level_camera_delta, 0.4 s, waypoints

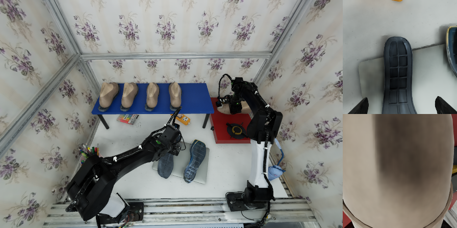R 415 681 628, 17 95 27, 0 -27 96, 77. L 10 689 364, 25 81 52, 89 1 -45, 78. Camera 789, 1 76 65, 100 -1 0

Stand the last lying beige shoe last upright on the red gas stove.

R500526469482500497459 L500500500500500500499
